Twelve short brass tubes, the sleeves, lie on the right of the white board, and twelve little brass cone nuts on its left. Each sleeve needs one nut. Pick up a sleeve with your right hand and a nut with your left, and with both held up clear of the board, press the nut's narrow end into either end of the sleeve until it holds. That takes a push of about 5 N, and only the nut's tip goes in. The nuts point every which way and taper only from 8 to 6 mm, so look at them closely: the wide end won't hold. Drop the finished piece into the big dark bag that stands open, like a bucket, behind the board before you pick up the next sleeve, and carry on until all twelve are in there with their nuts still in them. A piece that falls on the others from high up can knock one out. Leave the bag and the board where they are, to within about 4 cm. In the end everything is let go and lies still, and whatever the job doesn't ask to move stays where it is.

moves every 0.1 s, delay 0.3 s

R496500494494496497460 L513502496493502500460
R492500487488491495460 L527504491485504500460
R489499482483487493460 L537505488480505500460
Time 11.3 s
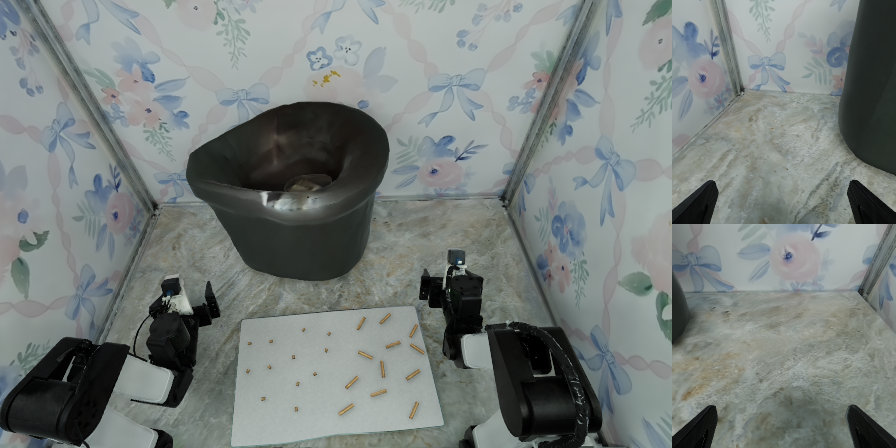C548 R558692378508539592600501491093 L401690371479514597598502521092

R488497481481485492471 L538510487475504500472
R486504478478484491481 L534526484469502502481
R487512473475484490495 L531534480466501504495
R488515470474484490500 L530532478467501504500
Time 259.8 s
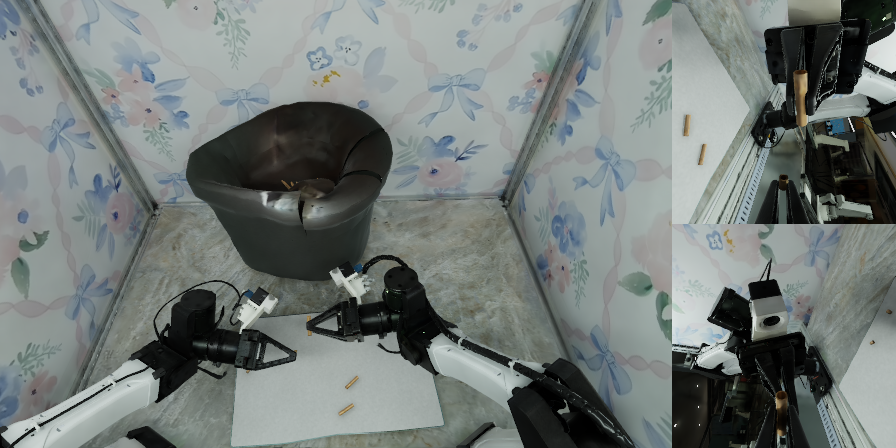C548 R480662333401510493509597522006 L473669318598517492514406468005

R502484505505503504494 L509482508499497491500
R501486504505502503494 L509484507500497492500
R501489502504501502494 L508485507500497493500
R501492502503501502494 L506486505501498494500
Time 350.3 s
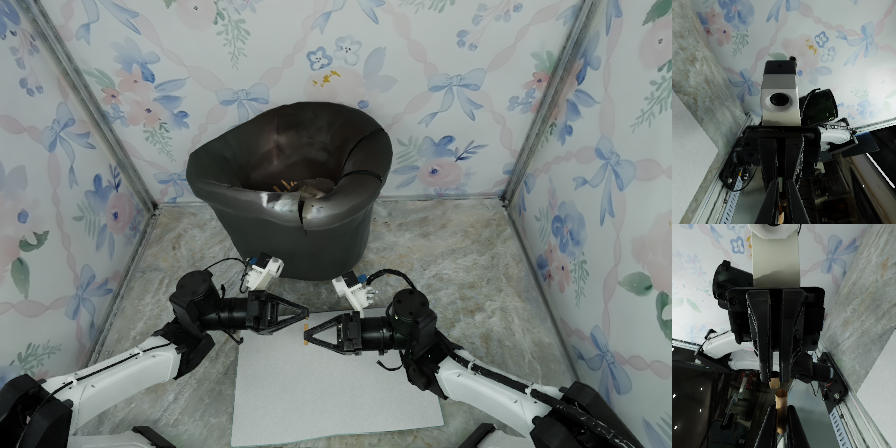C548 R480658326400503498503597525006 L479655332600500499500404472005

R500496501
R500496501
R500497501
R500498500
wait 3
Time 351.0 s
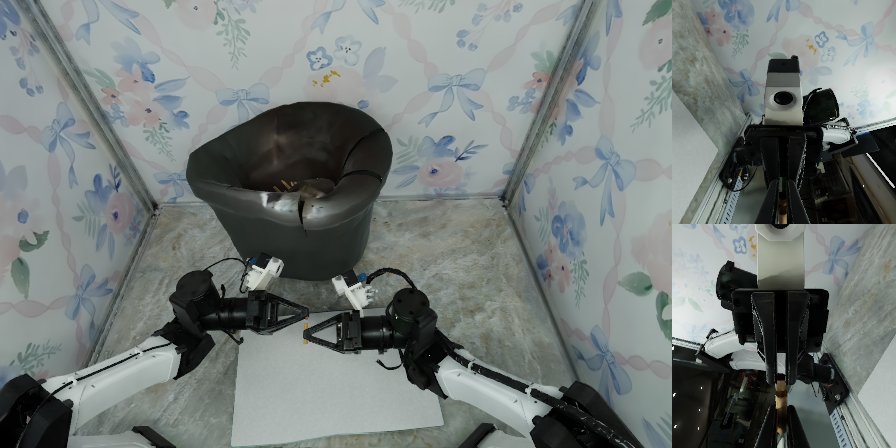C548 R480657326400503497502596526006 L479655332600500499500404472005

R503494513502507502494 L500504487498506501500
R505488525504514504494 L501509474496513502500
R508482536505520505494 L500513463494519503500
R511476546507525507494 L499516452492525504500
R511476545507525506494 L499516452492524504500
R511477543507524506494 L498516455492523504500
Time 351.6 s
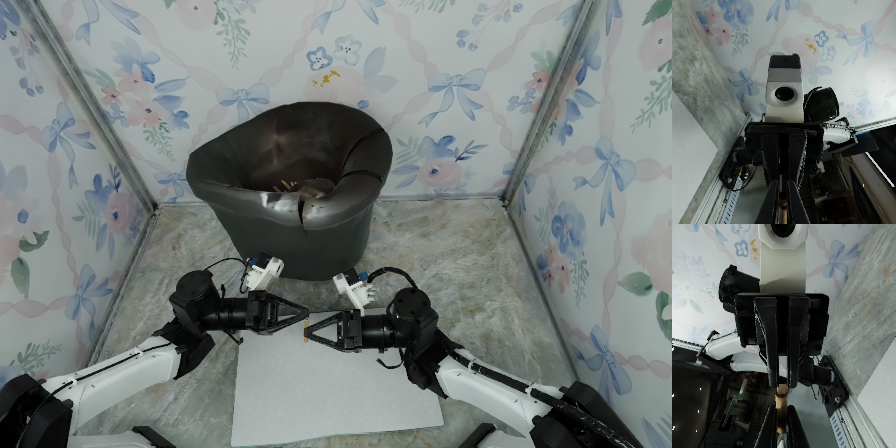C548 R480657327400502499502596527006 L479655332600500498500404472006

R511477543507523506494 L498516455492523504500
R508483534505518505494 L498513465494517503500
R505487526504514503494 L499511472495513503500
R503490521503510503494 L499510478496510502500
R503492516502508502494 L499508482497508502500
R502494513502506502494 L499506486497506502500
R501495510501504501494 L499506489498504501500
R501497507501503501494 L499505491498503501500
R500498504500502500494 L499504494499501501500
R500499502500501500494 L498503496499500501500
R499500499499499500494 L498502499499499500500
R499501497 L498501501500498500500
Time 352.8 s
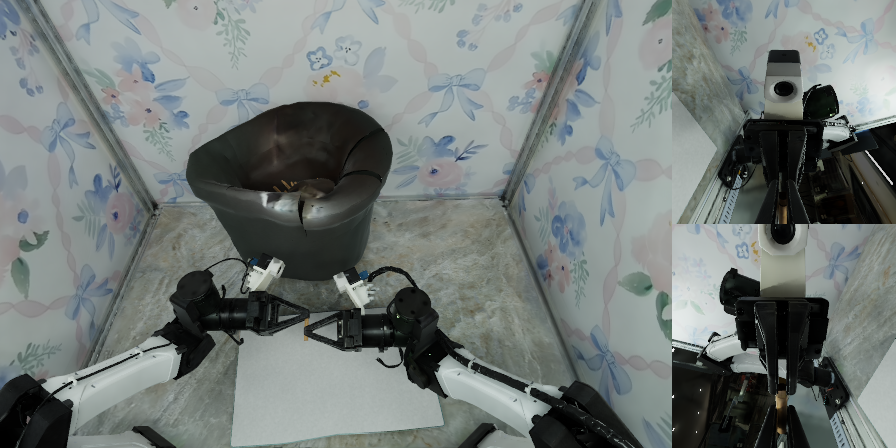C548 R481656327400502499501596527006 L480655331600500498499404472006

R499501498 L498501500
R499501498 L499501499
R499501498 L499501499
R499501498 L499501499
R499501498 L498501500
L498501499
L498501499
L499502499
R500502499 L499502499
R500502499 L499502498
R500502499 L499502498
R500502500 L500502498
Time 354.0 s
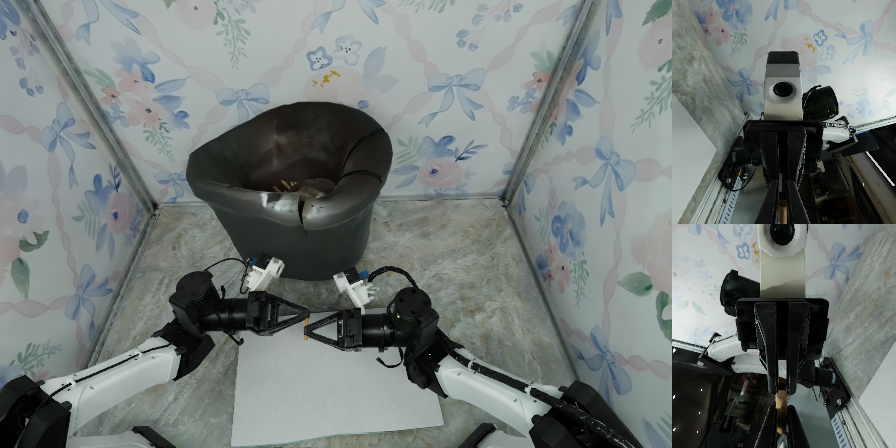C548 R481656327400501499501596527006 L480655331600500499499404471006

R500502500 L500502499
R501502500 L500502499
R501502500 L500502499499501501520
R500502500 L500502500499500501520
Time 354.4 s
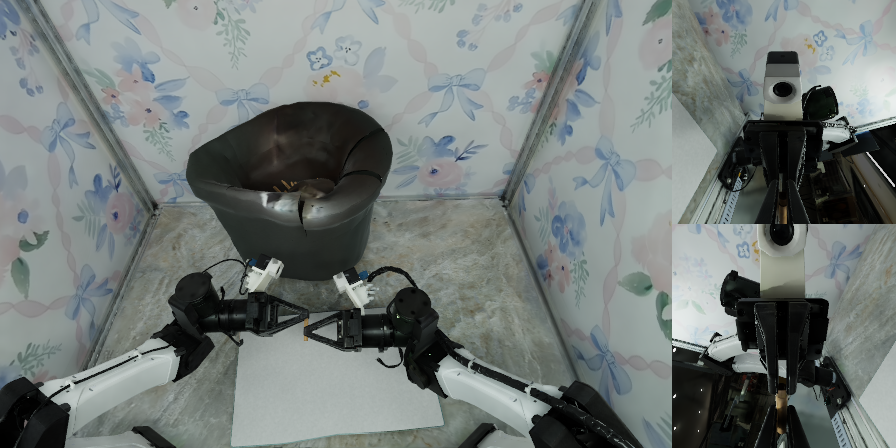C548 R480656327400501499501596527006 L480655331600500499499404471006

R500502500 L500502500499500501513
R500502500
R500502500
R501502500
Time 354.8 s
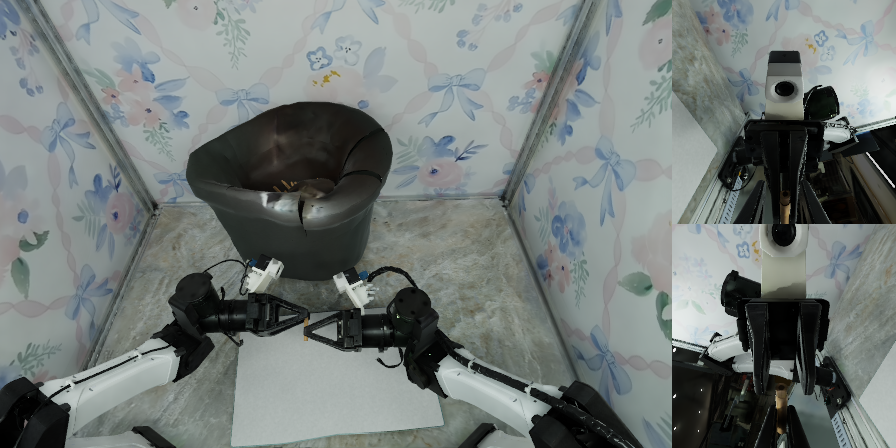C548 R480656327400501499501596526006 L479655331600500499500404472025

R512493505505502494494 L487501500502497507500
R523484509510504489494 L473503501503494514500
R521482507510503490494 L475500501503495512500
R515474510514503488494 L475503500502495516500
